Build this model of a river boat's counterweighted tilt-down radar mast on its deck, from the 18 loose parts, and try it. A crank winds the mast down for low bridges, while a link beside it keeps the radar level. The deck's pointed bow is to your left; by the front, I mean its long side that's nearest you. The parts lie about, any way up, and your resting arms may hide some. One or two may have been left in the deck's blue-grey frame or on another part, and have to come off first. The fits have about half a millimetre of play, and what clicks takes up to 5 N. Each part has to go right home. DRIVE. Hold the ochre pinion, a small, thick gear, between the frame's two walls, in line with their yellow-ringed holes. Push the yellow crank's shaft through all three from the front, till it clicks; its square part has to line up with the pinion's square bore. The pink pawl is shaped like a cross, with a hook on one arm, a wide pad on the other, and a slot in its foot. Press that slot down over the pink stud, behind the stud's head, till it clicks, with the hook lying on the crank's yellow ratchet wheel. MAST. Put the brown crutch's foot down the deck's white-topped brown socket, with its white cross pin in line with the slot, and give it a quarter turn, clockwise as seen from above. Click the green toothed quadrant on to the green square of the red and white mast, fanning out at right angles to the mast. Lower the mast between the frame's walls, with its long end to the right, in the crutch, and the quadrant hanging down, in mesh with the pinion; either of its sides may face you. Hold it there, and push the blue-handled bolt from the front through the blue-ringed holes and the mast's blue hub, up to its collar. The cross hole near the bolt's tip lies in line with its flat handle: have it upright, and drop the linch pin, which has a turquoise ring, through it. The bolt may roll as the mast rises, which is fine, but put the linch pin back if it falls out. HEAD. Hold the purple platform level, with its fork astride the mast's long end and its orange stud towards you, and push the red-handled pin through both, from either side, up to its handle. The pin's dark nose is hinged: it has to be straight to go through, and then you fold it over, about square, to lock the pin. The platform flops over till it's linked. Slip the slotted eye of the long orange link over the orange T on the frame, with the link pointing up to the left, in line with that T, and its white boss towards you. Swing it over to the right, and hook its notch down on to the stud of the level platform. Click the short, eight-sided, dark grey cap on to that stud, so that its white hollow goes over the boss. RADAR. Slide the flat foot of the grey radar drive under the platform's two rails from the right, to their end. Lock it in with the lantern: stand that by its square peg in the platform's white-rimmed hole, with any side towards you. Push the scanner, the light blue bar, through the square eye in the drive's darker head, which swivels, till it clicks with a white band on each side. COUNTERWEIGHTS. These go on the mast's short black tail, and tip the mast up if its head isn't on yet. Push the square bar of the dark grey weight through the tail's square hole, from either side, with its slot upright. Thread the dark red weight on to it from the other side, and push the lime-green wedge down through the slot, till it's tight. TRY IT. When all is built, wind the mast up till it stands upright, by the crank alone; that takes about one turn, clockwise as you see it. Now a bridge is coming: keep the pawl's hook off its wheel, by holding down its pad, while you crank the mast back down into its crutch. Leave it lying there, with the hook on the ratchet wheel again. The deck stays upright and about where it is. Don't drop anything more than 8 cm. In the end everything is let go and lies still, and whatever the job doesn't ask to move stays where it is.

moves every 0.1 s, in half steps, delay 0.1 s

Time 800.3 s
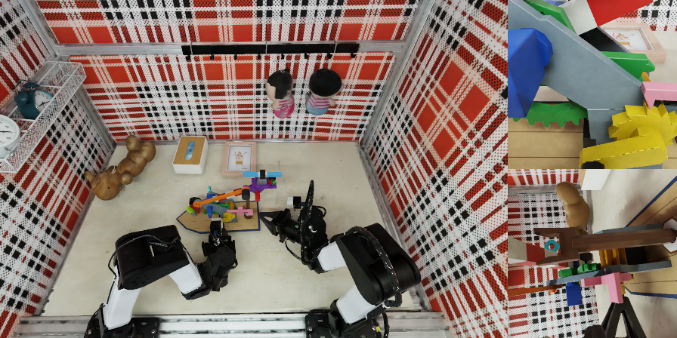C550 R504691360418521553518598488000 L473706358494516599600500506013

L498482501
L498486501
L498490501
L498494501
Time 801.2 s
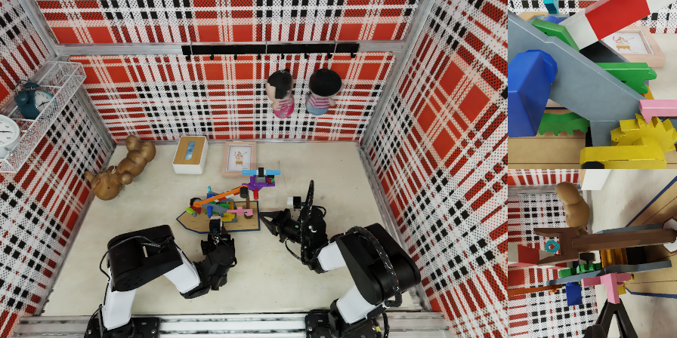C550 R504691360418521553518598488000 L473703358495516598600501505013

hold
hold
hold
hold
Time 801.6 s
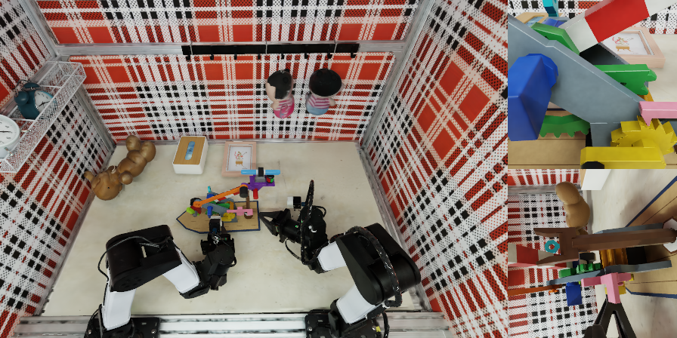C550 R504691360418521553518598488000 L472703359495516598600501505013

L502496499
L503492497
L504488499
L506484498
L507484499
L509484498
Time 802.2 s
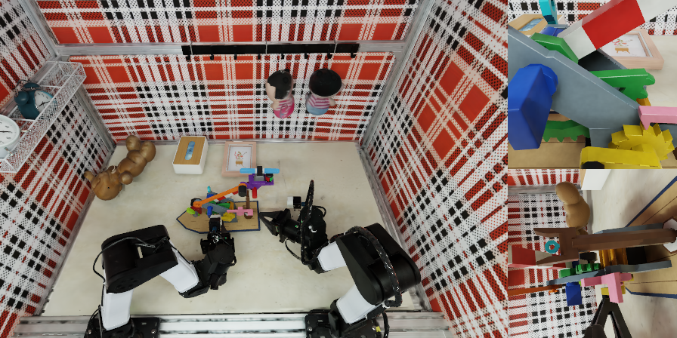C550 R504691360418521553518598488000 L473701359495517598600501505013

L510484500
L512482498
L513480500
L514478501
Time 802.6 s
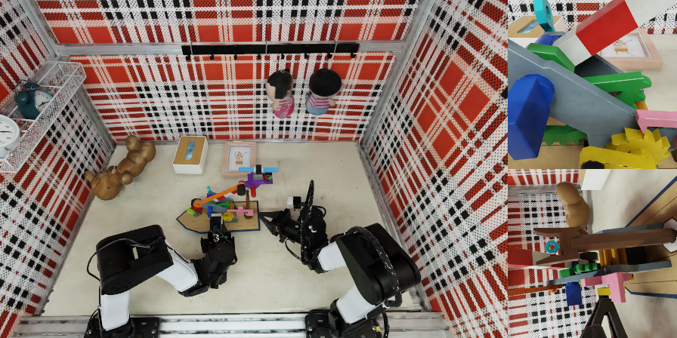C550 R504691360418521553518598488000 L473700359495518598600503505013

L516480500503498495500
L518480500503498495500
L520480499503498495500
L523480499503498495500
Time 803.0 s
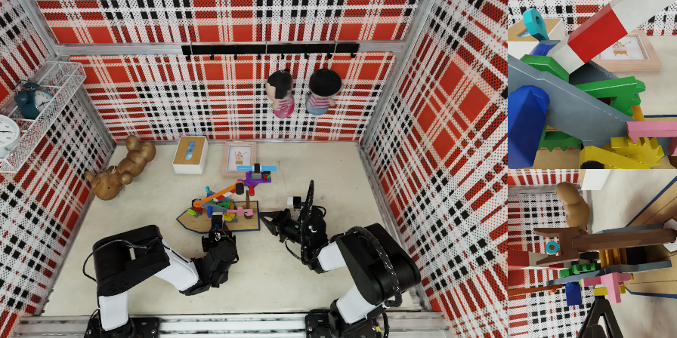C550 R504691360418521553518598488000 L474699359494518598600504505013

L524480501502498493500
L524484501502498493500
L524486501502500493500
L526488500502500493500
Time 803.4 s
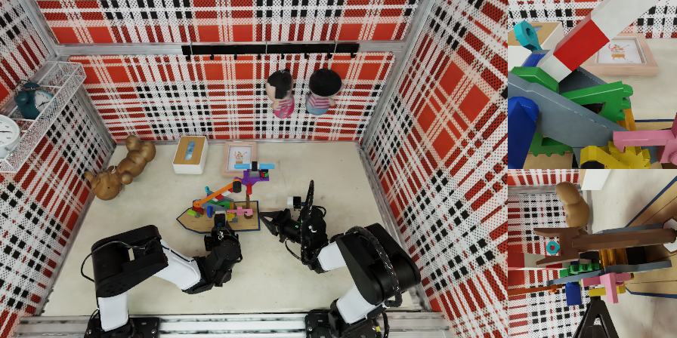C550 R504691360418521553518598488000 L476697359494517598600504506013

L527488501502500493500
L530490501502500493500
L528492500502500493500
L527496501502500493500
